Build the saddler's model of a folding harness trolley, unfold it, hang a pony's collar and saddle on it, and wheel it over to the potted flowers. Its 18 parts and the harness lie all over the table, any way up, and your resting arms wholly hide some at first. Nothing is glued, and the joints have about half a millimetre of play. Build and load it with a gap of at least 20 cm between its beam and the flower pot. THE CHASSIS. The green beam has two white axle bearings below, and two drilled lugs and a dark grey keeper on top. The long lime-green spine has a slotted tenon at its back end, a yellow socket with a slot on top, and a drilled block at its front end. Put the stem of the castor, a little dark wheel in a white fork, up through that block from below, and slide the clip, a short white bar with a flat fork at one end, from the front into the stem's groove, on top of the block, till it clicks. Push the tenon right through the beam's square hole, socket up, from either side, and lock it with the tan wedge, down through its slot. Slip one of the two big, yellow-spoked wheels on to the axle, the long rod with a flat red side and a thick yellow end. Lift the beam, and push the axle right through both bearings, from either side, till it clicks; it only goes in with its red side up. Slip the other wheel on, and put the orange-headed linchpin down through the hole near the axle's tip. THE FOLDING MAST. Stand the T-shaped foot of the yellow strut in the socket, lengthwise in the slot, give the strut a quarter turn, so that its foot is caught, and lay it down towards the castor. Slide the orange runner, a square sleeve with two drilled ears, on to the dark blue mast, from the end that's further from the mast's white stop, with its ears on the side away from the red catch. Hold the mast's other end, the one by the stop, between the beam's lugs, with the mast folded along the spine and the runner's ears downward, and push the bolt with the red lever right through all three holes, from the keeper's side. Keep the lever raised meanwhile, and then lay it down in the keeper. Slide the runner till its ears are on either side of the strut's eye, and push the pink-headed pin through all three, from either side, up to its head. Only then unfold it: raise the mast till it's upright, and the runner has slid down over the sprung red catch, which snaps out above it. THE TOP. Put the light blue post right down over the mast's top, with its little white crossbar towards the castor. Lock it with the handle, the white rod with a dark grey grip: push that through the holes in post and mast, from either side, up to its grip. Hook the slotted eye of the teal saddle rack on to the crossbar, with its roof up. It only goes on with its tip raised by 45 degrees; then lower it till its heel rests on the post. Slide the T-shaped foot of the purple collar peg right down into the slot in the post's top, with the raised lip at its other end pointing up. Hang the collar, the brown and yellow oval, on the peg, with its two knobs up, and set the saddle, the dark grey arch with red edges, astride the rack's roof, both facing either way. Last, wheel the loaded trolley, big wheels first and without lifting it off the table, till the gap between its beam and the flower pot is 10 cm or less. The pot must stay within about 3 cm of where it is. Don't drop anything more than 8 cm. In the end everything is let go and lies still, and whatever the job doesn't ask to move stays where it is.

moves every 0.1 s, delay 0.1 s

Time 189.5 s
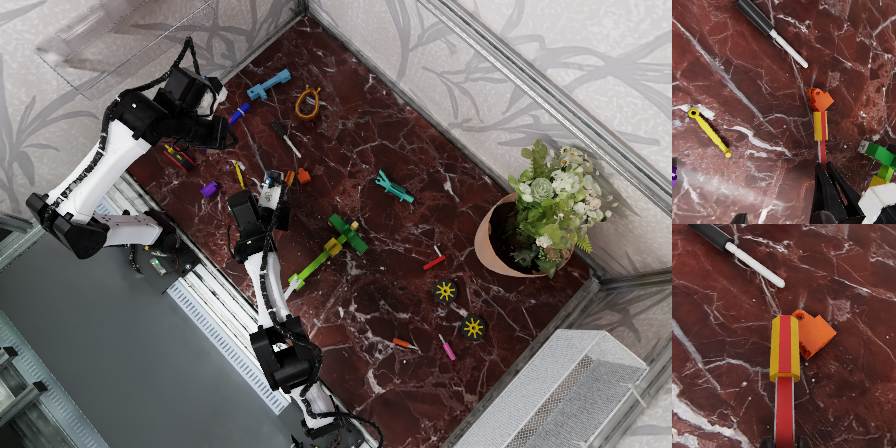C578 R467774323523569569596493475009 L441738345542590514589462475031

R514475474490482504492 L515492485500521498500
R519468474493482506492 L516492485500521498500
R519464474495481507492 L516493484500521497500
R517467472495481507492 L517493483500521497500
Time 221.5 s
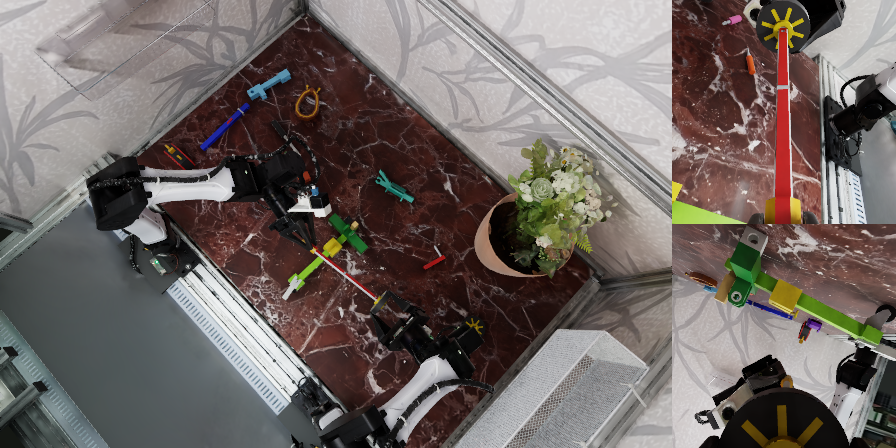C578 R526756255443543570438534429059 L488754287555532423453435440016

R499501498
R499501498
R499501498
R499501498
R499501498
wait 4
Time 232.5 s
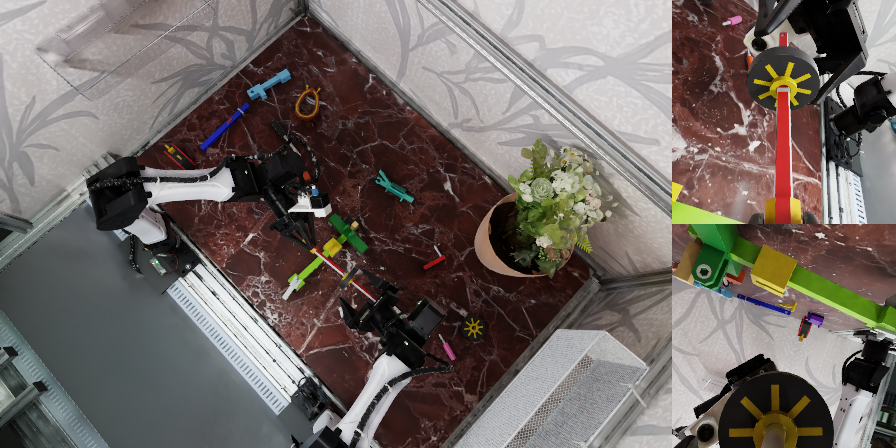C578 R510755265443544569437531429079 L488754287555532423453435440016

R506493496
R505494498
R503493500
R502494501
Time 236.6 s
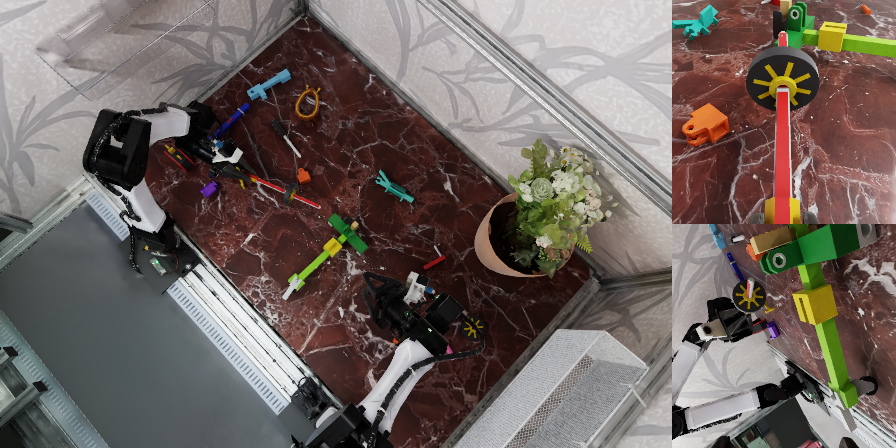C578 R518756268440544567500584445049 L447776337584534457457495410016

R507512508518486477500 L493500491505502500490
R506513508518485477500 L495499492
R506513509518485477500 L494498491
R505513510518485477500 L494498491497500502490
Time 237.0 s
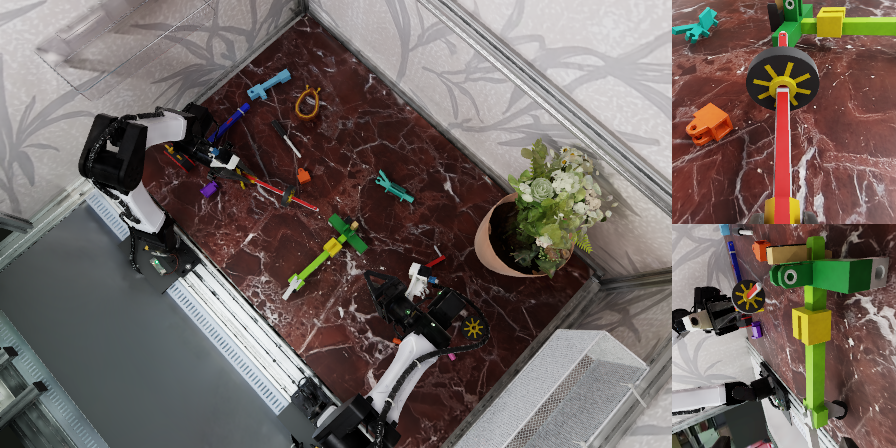C578 R520759270439544566521589460049 L446777337584536460455505411016

R504513509518485477500 L494497490496500502490
R504514510517485477500 L495497490495500502490
R504514510517485476500 L497497491495500502490
R504515510517485476500 L498498494496500502490
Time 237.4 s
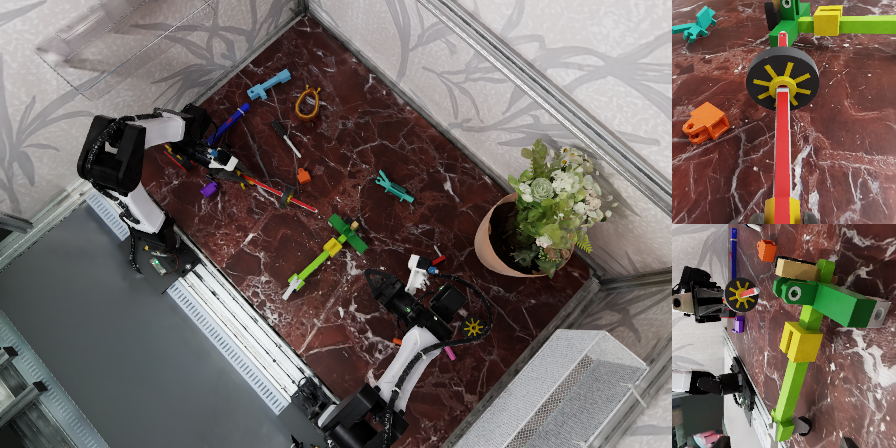C578 R521762272439544566541589479049 L445776335584536460455504411016

R504515509517484477500 L498499496497500501490
R504516510517484477500 L499499498
R504516510517484477500
R502516509517485477500
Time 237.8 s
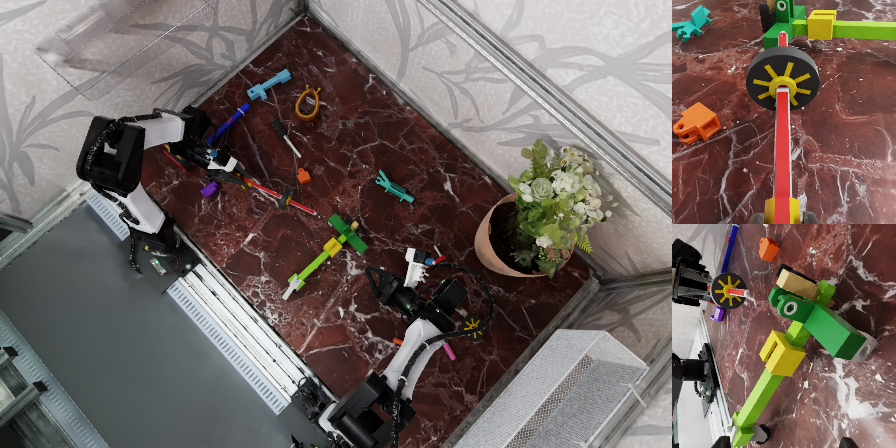C578 R523766275438545565559581499049 L445776334584536459455501411016

R502516509517485477500
R503516509517485478500
R503516510517484478500
R503516510517484478500
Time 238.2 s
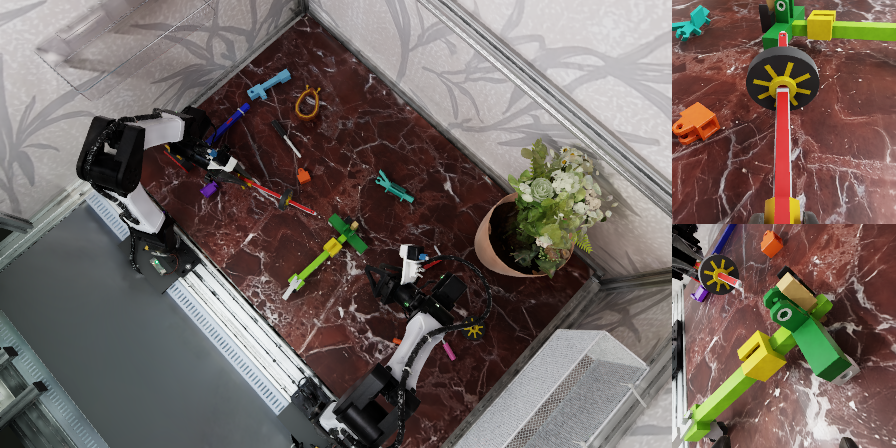C578 R524769278438546564571568520049 L445776334584536458455501411016

R501516510517484478500
R500516509517484478500
R500516508517485479500
R500512506512489484500
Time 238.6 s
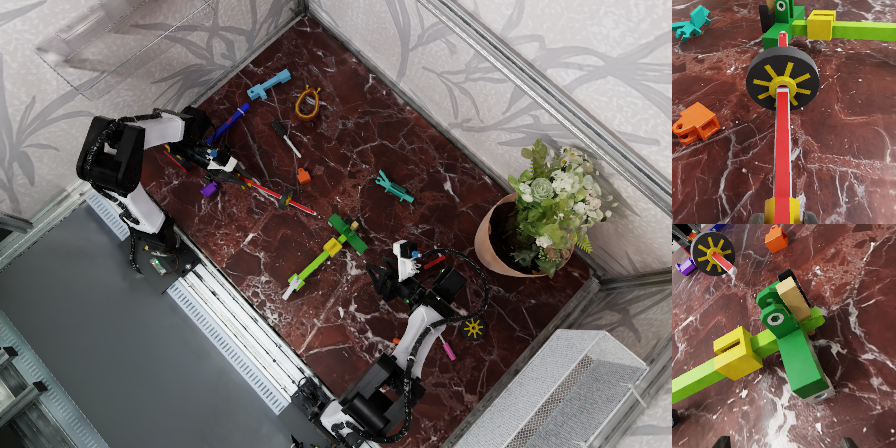C578 R525773281438546563577549541049 L445776334584536458455501411016

R500511505511489484500
R499511506511489485500
R499511505510490486500
R497513505510489485500
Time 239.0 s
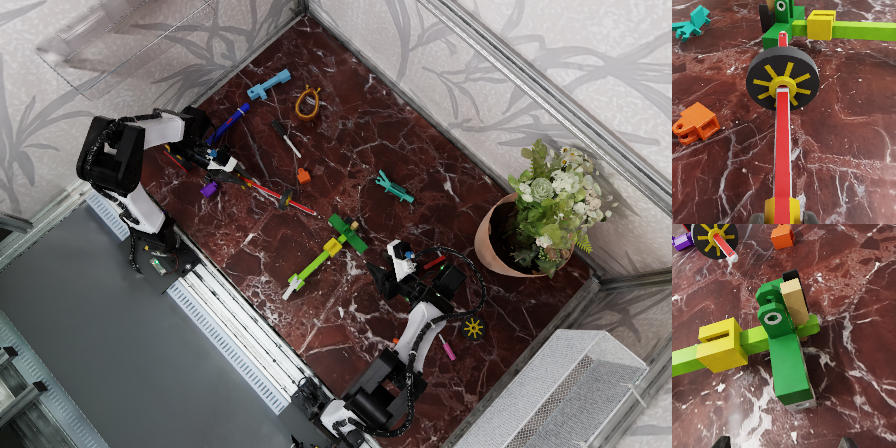C578 R525775283438547563578533553049 L445776334584536458455501411016

R497513505512488484500
R497511504509490487500
R497510503508491488500
R497508502507492489500
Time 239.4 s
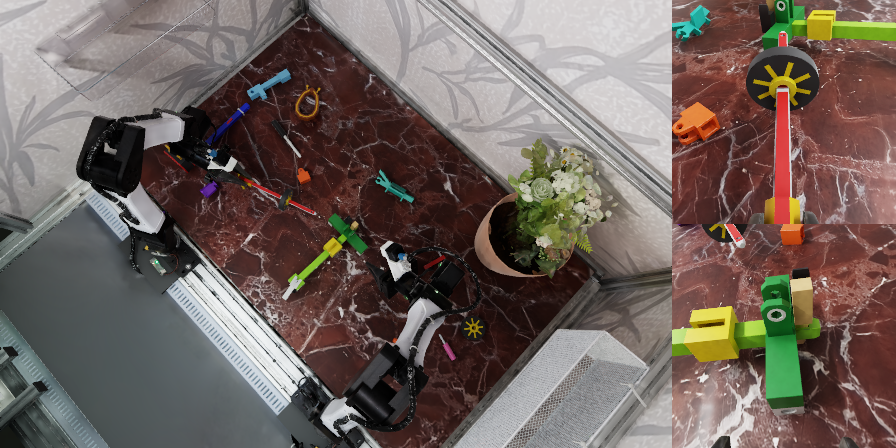C578 R525777284438547562576518563049 L445776334584536458455501411016

R497507502505494491500
R497507501503496494500
R498507500501497496500
R498507500499498497500
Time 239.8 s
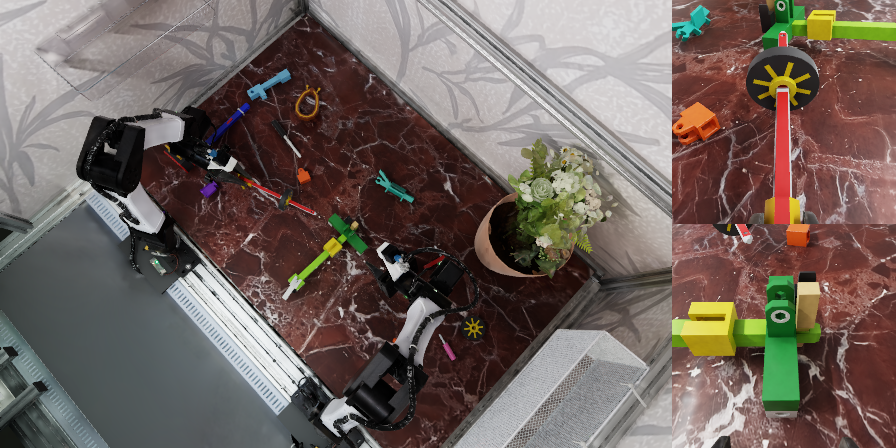C578 R525777285438547562574509567049 L445776334584536458455501411016

R497508499499498498500
R497507499
R497507498
R498505498
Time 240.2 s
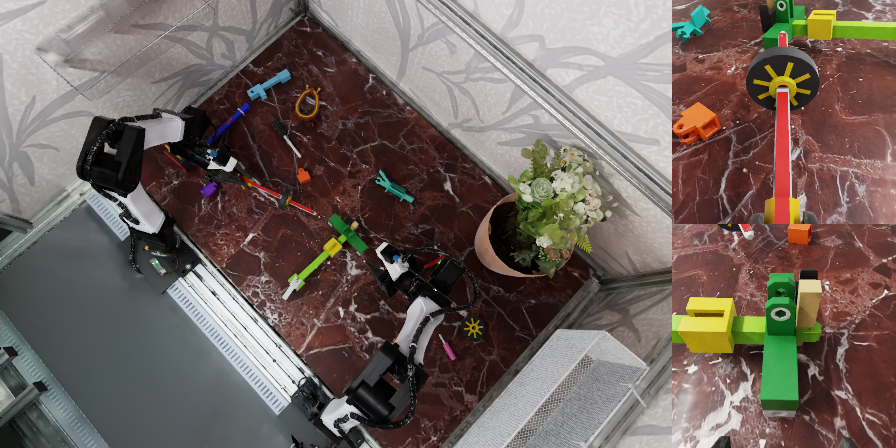C578 R525778285438548562573507568049 L445776334584536459455501411016

R498503499
R498502499
R498501499
hold
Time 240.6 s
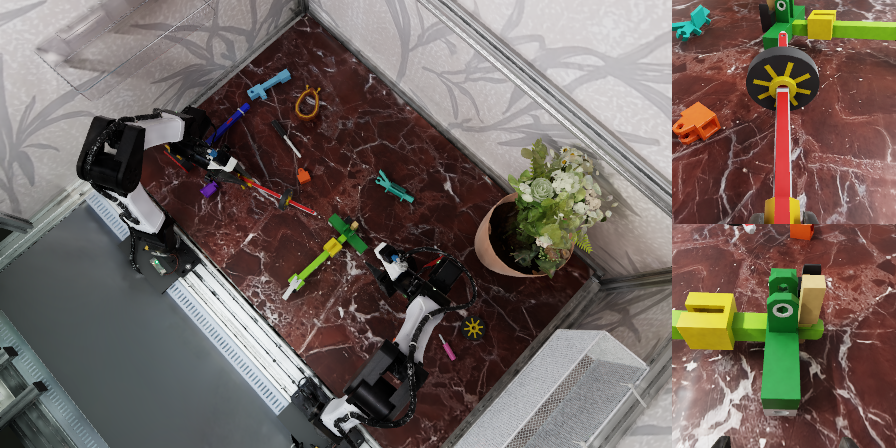C578 R524778285438549561572506569049 L445776334584536459455501411016

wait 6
R498502501
R496504504
R495505506
R494505507
R495505508
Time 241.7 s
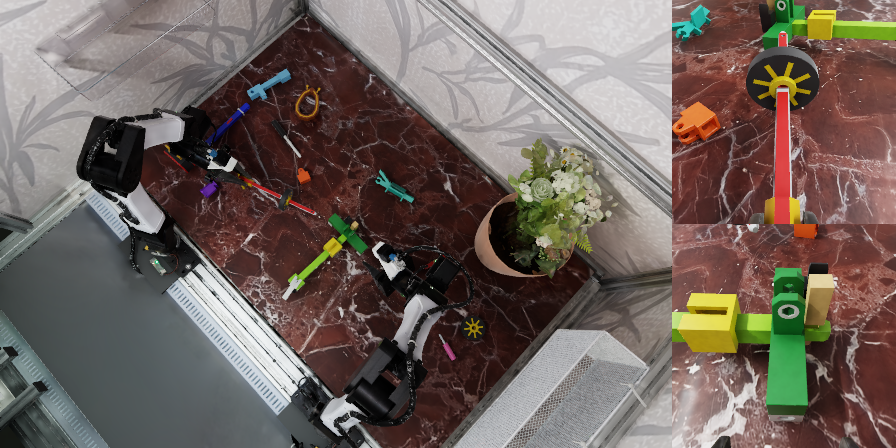C578 R523780285437549560572508569049 L445776334584536459455501411016

R496505508
R497505509
R497505509
R497505509500501499500
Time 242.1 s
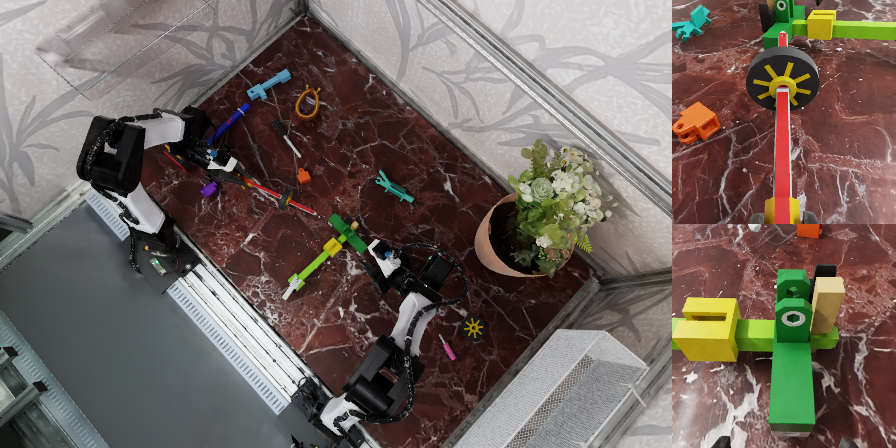C578 R520781287437549560572509569049 L445776334584536459455501411016

R497505509
R496505509
R497505509
R497505509
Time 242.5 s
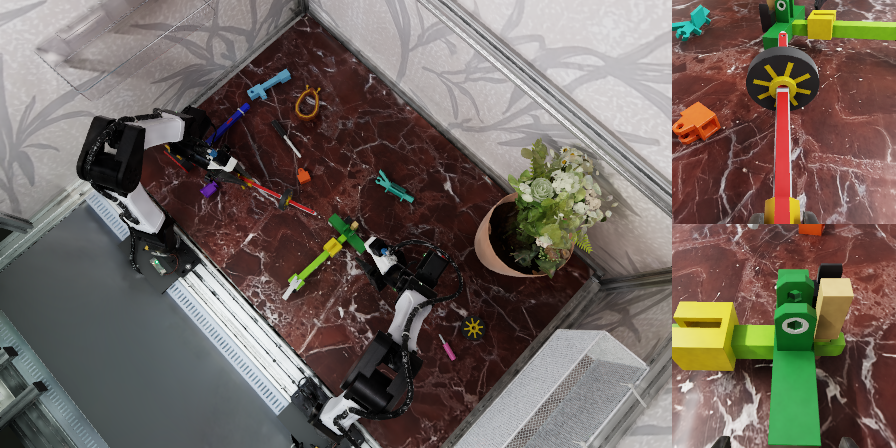C578 R518783288436550559572510569049 L445776334584536459455501411016

R497504509
R499503508
R499503508
R498503508
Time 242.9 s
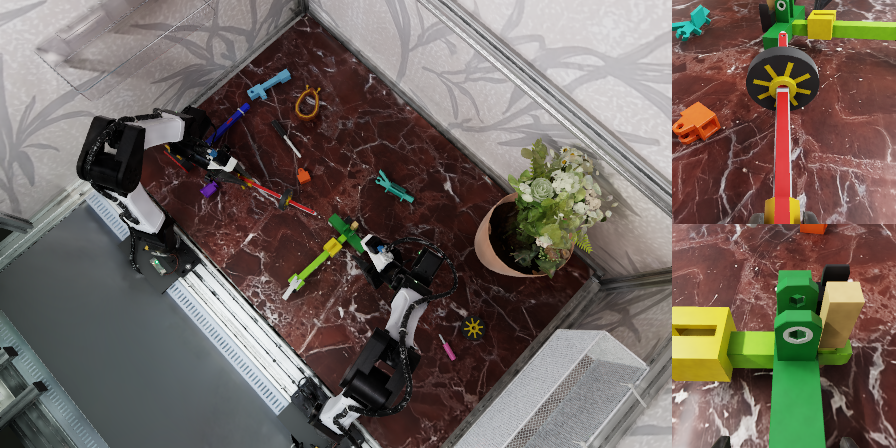C578 R516784290436550559572510569049 L445776334584536459455501411016

R499502507
R499502507
R500502507
R500502506
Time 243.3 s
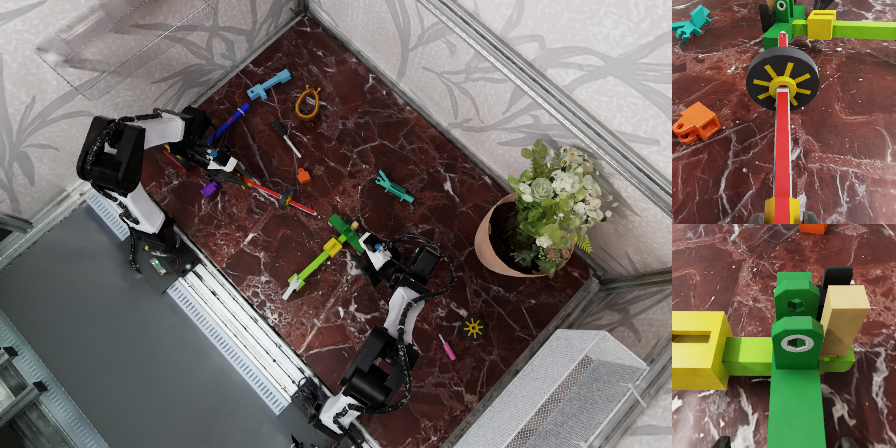C578 R515785291436550559572510569049 L445776334584536459455501411016

R501501505
R502500504
R502499504
R502499504
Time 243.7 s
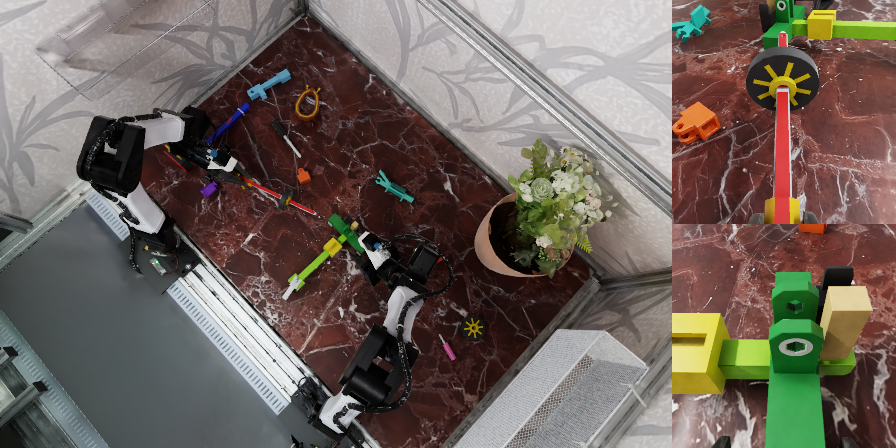C578 R515786292436550559572510569049 L445776334584536459455501411016

R502499503
R502499503
R501500502
hold
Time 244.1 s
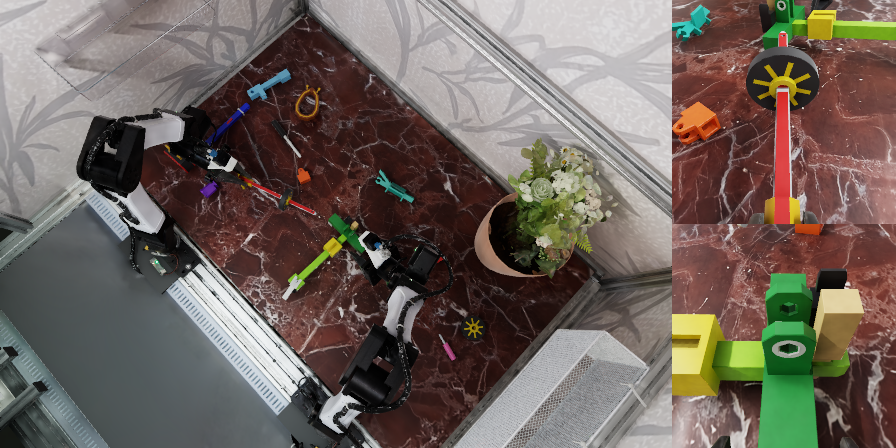C578 R515786292437550560572509568049 L445776334584536459455501411016

hold
hold
hold
R500500499500500500460
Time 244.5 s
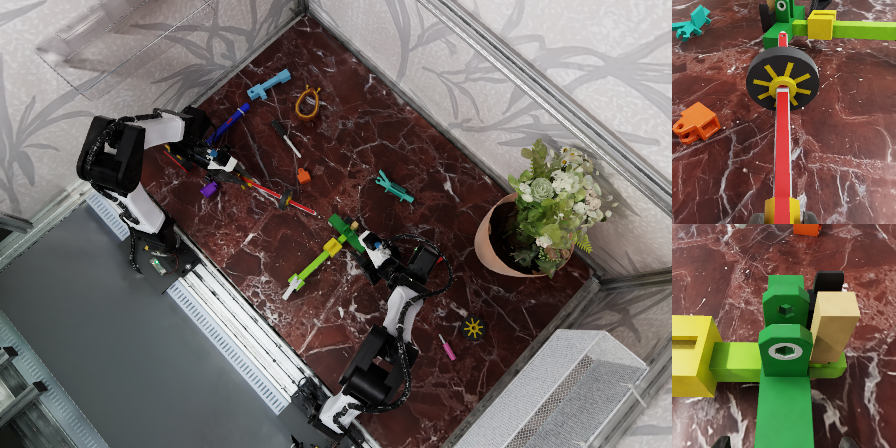C578 R516786293437550560572508568049 L445776334584536459455501411016

R500500499500500500460
R500500499500500500471
R500500499500500500477
R500500500500500500477
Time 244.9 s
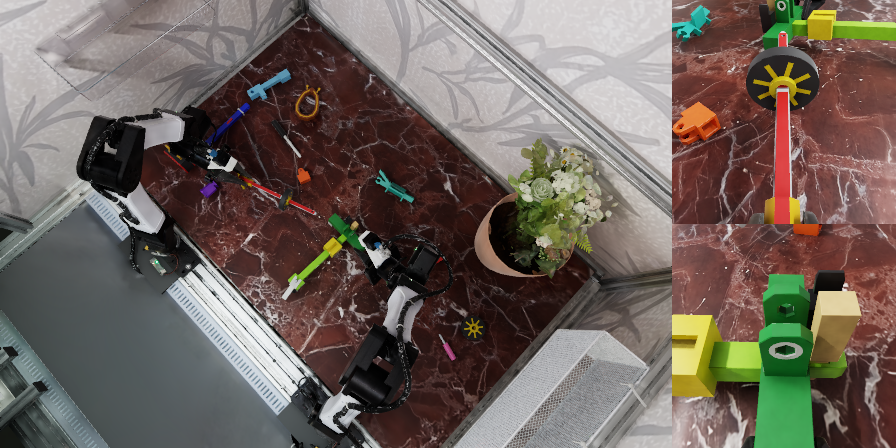C578 R516786293437550560572508568024 L445776334584536459455501411016

R500500500500500500477
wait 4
R500495500
R500490500
R500485500
R501479500
R500476502501497499490
R500473503501494498490
R498471509503487496490
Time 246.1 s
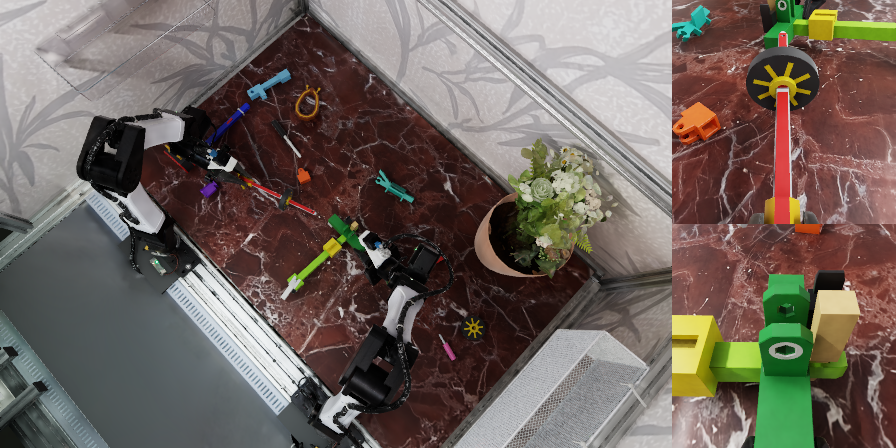C578 R516785292437551559572510569024 L445776334584536459455501411016

R494470514505482497490
R490474517508477499490
R485477515508475502490
R485481508508478504490
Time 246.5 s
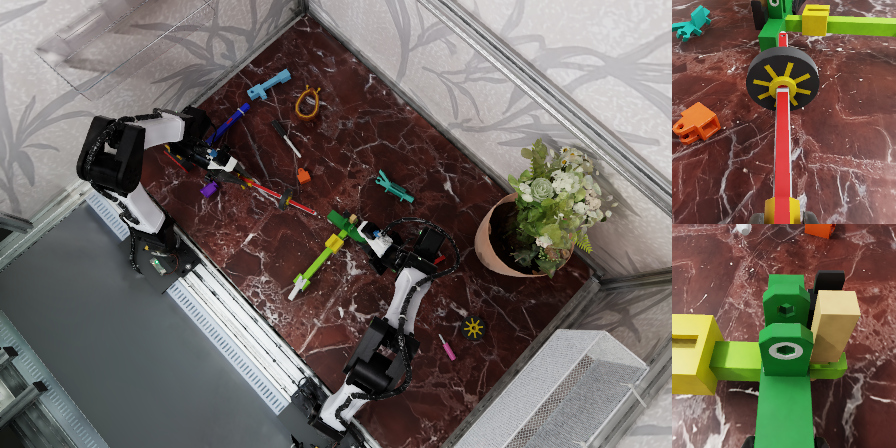C578 R517783297433556548561505579024 L445776334584536459455501411016

R486482504509480505490
R489480499509486505490 L499505501
R493478501509491505490 L498509501
R495477501509495504490 L498512501
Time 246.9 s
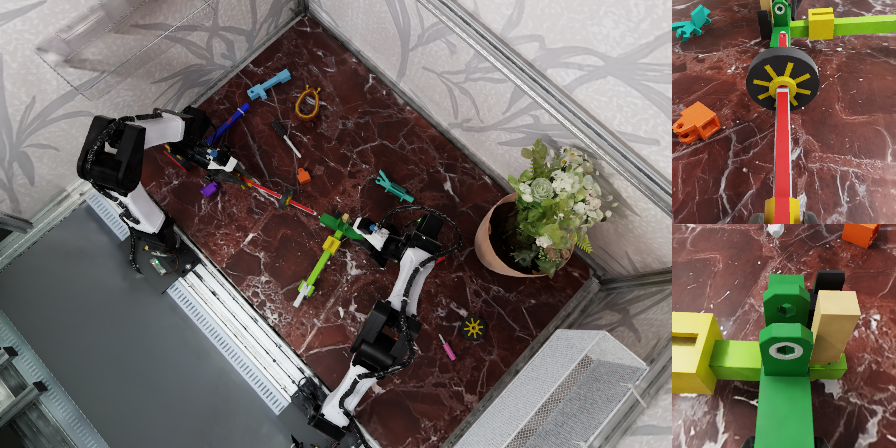C578 R514784298425556536547506588024 L445777334584536458455501411016

R496477504509497504490 L500511500
R497478506509498504490 L501511499
R498478507509498504490 L501511497
R498478507508499504490 L501512495
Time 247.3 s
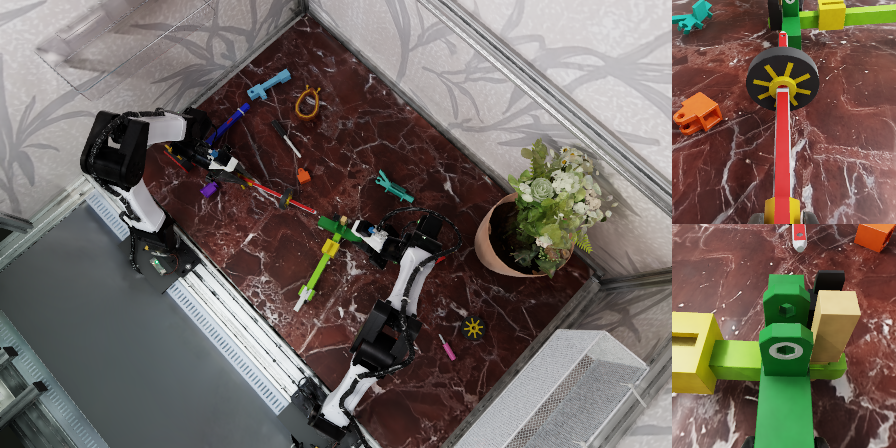C578 R513783298424555535545504589024 L445779335584536459456502410016

R498481506506500504490 L501510494
R497486503503501505490 L501507495
R498489501501501504490 L501505495
R499491501500501504490 L500504495
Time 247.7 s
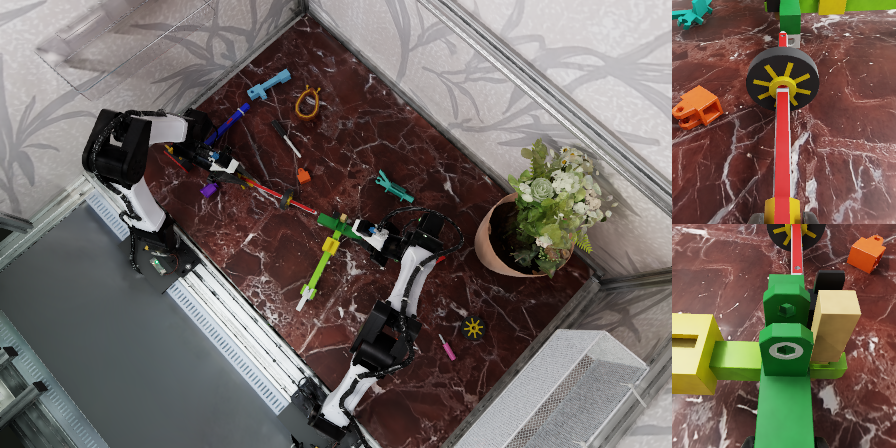C578 R513781299423552537543500590024 L445781336584536460456504410016

R500492501 L500503494497501502490
R500494500 L500503493497501502490
R499497499 L500502494497501502490
R499498498 L500502494
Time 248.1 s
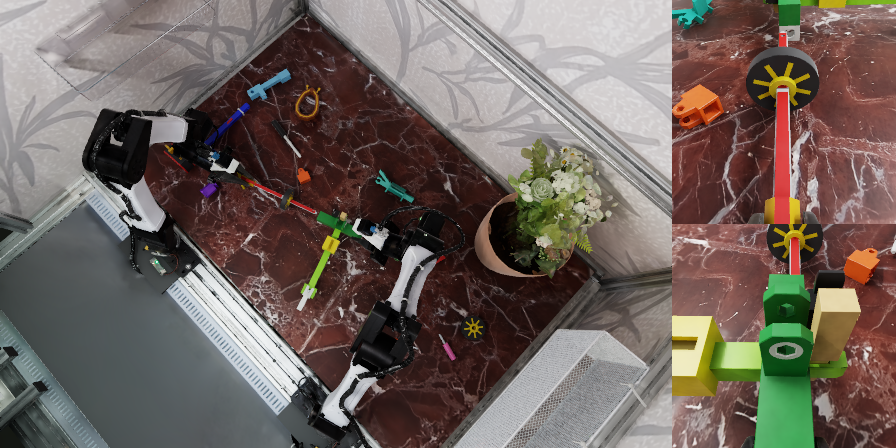C578 R513779300422551538543499590024 L445782336584536460456504410016

L499502495
L499502496
L499501498
hold
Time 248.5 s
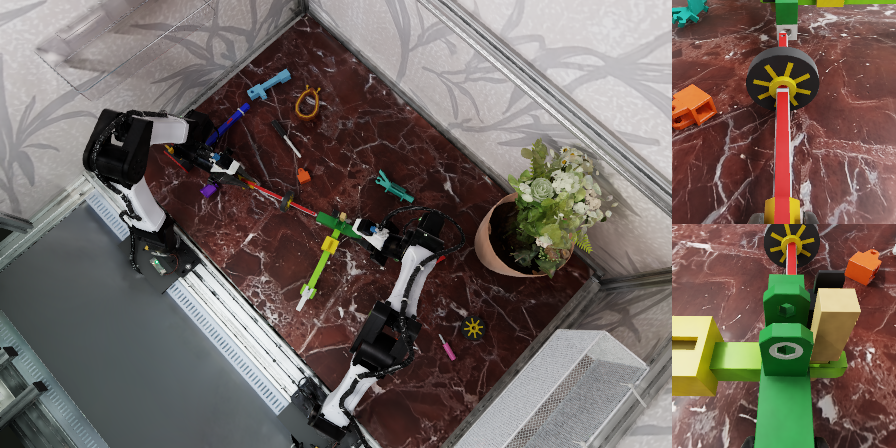C578 R513779299422550537543500590024 L445782334584536459455502411016

hold
hold
hold
hold
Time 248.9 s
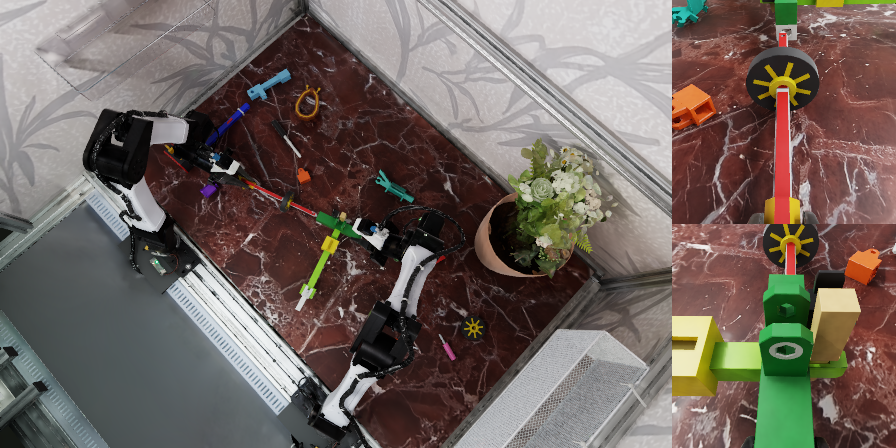C578 R513779299422550537543501590024 L445782334584536459455501411016

L500501498
L501501497500500500490
L501501496
L502501497500499500490
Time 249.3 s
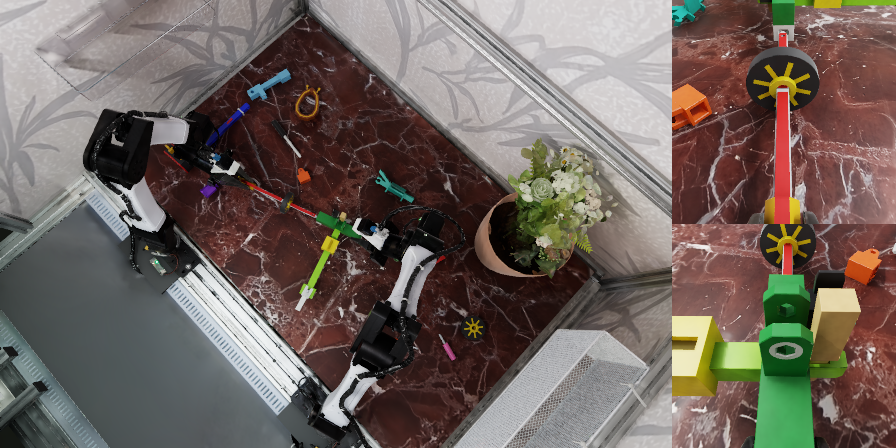C578 R513779299422550537543501590024 L445782333583536458455499411016

hold
L502498502
L502497504504499498490
L502497504504500498490
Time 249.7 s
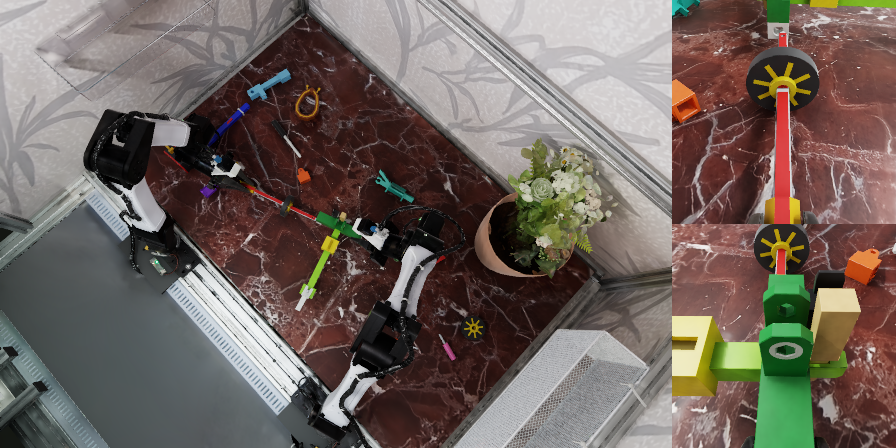C578 R513779299422550537543501590024 L445783332583536457456496411016

L502496504504500498490
L502496504504500498490
L502496504504500498490
L501497504504500498490
L501498503
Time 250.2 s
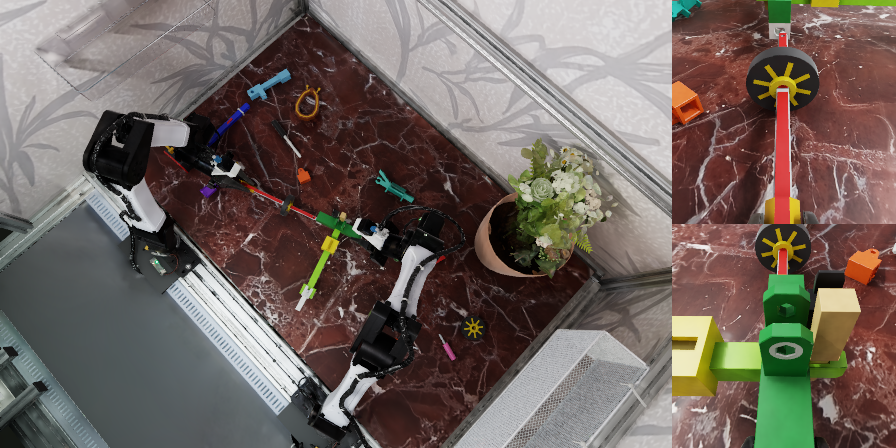C578 R513779299422550537543501590024 L445783332583536458456498410016

L501499502
L501499502
L500499501
hold
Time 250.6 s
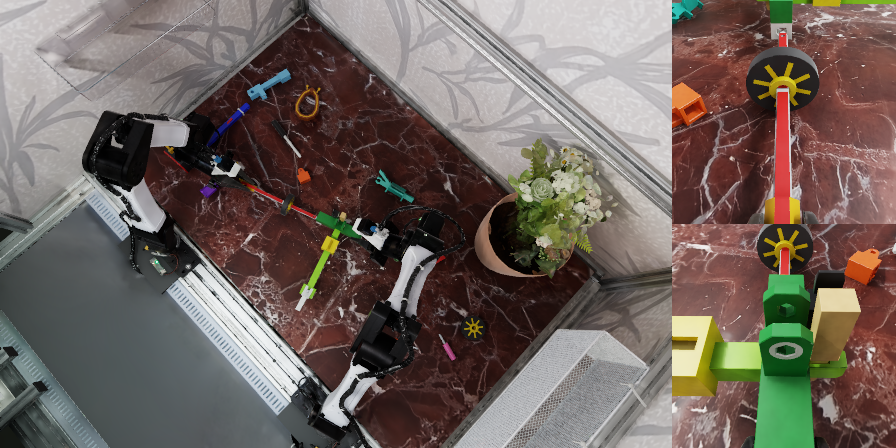C578 R513779299422550537543501590024 L445783332583536458455499410016

hold
hold
hold
L500498501
L500498502
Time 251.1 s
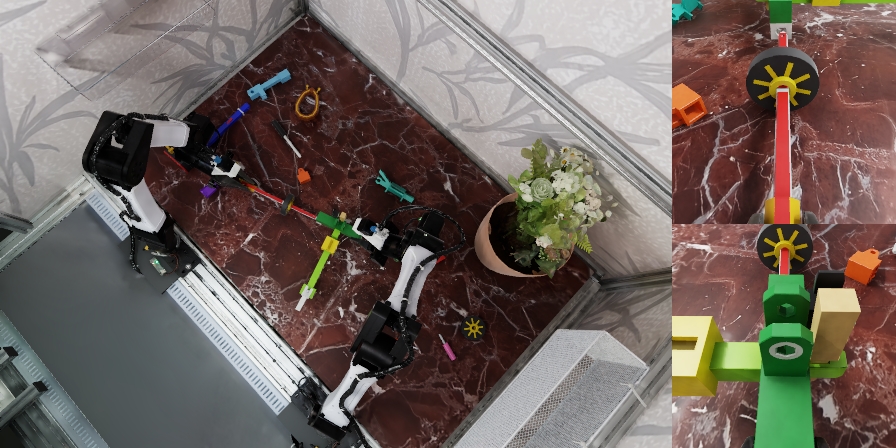C578 R513778299422550537543501590024 L445783332583536458455500411016

L500497503499499499490
L500497502
L500498500
hold
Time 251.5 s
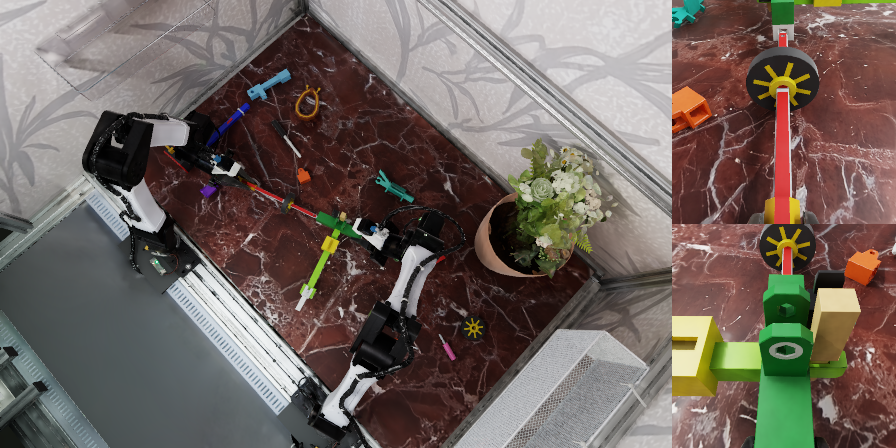C578 R513778299422550537543501590024 L446782333584536459455501411016

hold
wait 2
L500499499
L500499499
L500498499
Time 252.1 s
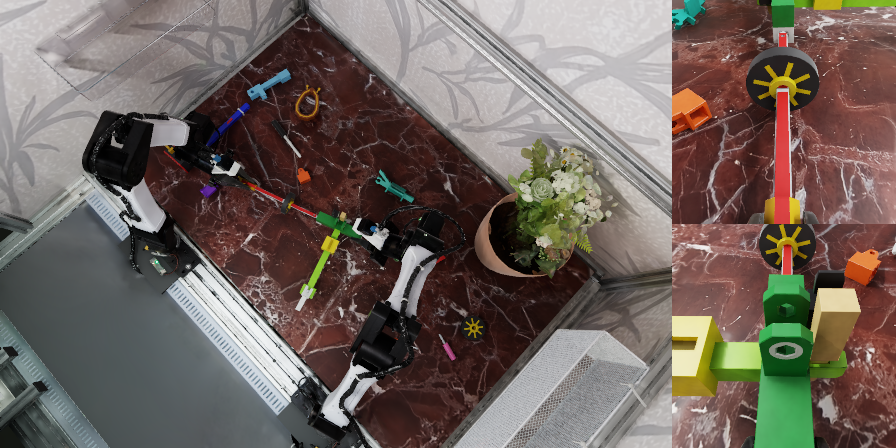C578 R513778299422550537543501590024 L446782333584535458455501411016

hold
hold
hold
hold
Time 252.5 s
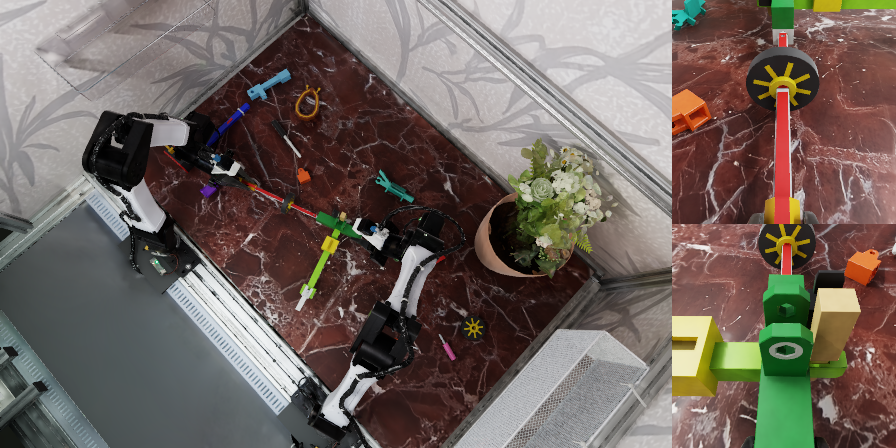C578 R513778299422550537543501590024 L446782333584535458455500411016

L501499498
L502500497
L503500497
L503502497
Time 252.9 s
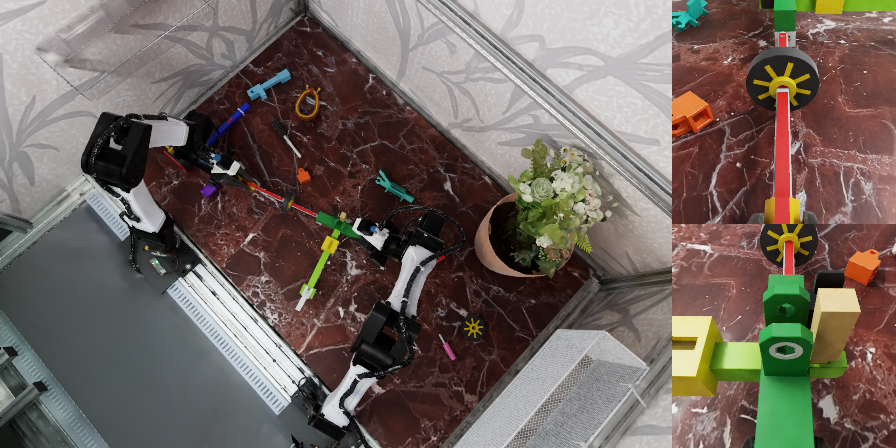C578 R512778299422550537543501590024 L446781333584535459456500410016

L503503496
L504503496
L504503496
L504503496
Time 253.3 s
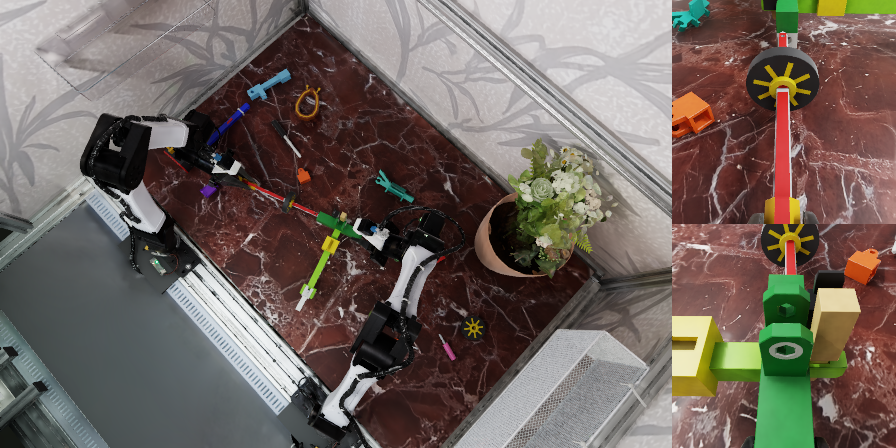C578 R513778299422550537544501590024 L446781333584535459457500410016

L503503496
L502503496
L502503496
L502503496
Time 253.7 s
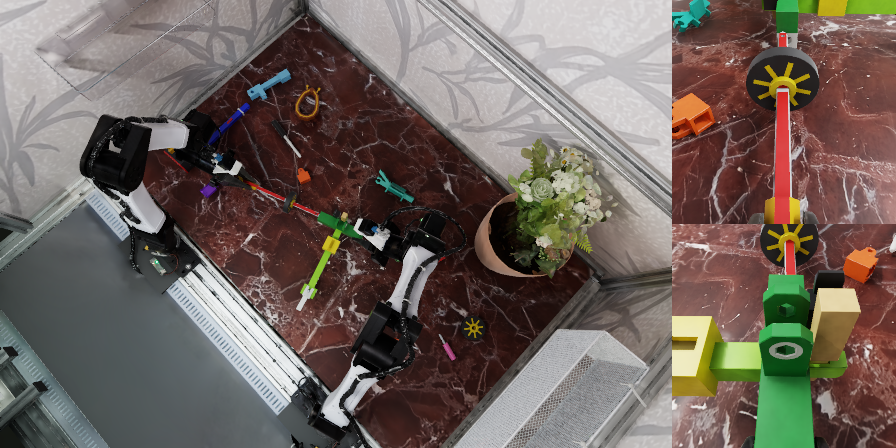C578 R513778299422550538544501590024 L447781333585535460457499410016

L502503496
R498500501 L501502497
R498500501 L501502497
R497500501 L500501497
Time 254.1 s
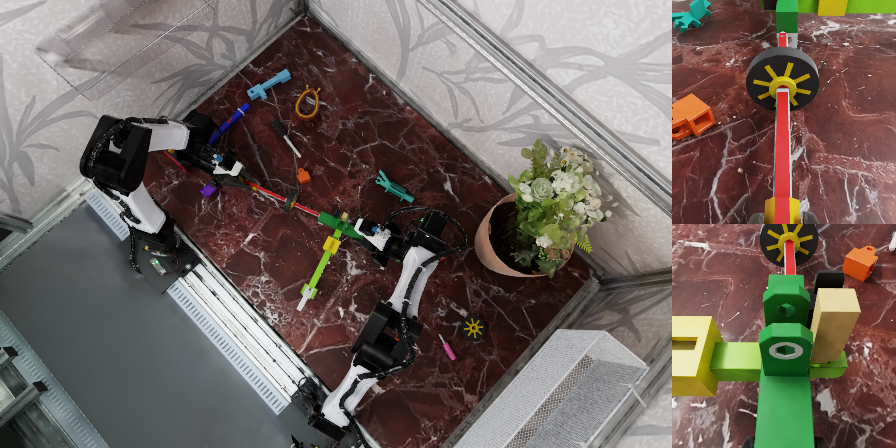C578 R514779299422550538544501590024 L447781333585535460457500410016

R497500501 L500501497
R497500501 L500501497
R497500501 L500501497
R498500501 L500501497
R498499501 L500501497
R498499501 L500501497
R498499501 L500500497
R498499501 L500500498
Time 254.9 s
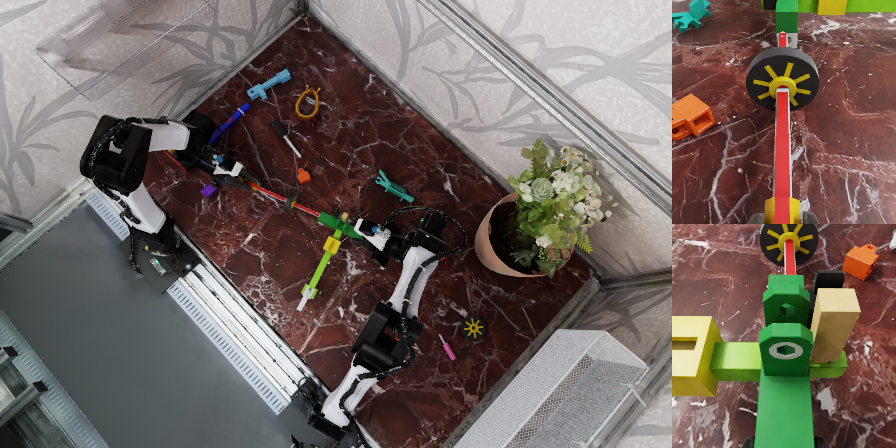C578 R514779299422551538544501590024 L447781333585535460457501410016

R498499501 L500500498
R498499501 L500500498
R498499501 L500500498
R498499501 L500500498
R498499501 L500500498
R498499501 L497498499500500500490
R498499501 L495497501501499501490
R498499501 L493496501
R498499501 L492495501
R498499501 L490497503
L490497505
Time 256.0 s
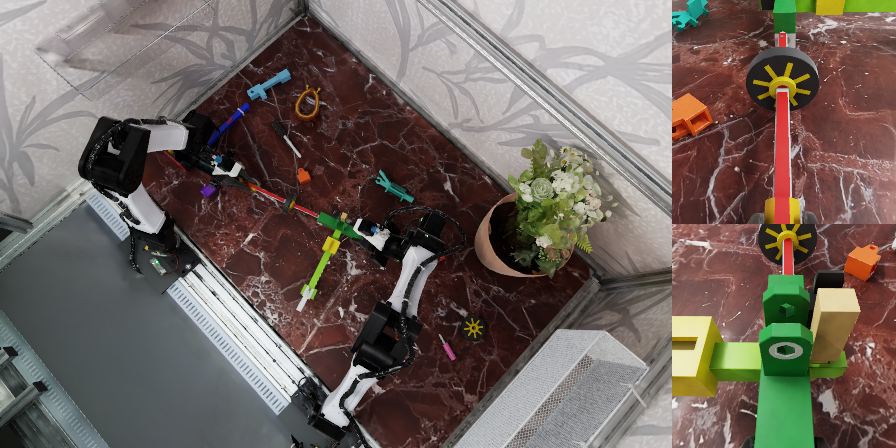C578 R513779299422551537544501590024 L446781332584536460457501410016

L492498506
R502499501 L495498507
R503500500 L496500507
R503500500 L496500508
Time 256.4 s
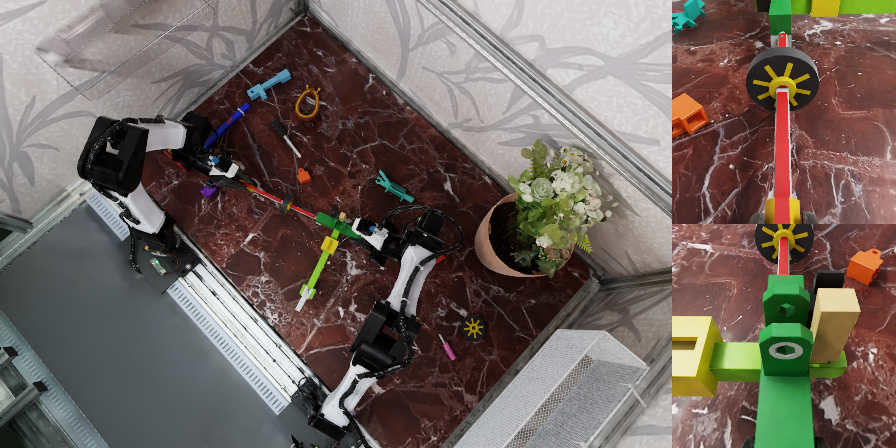C578 R512779299422550537543501590024 L445780332584536459456501410016

R503500500 L497500508
R503500500 L497500508
R503501499 L497501507
R503501499 L498502505
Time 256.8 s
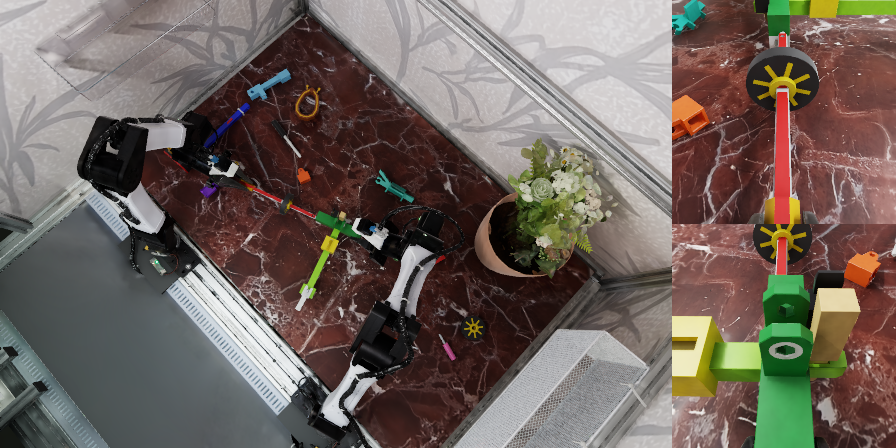C578 R512778300422550537543500590024 L445779332584535459456501410016

R503502498 L498502505
R503502498 L499502504
R503502498 L499501503
R503503498 L500501502
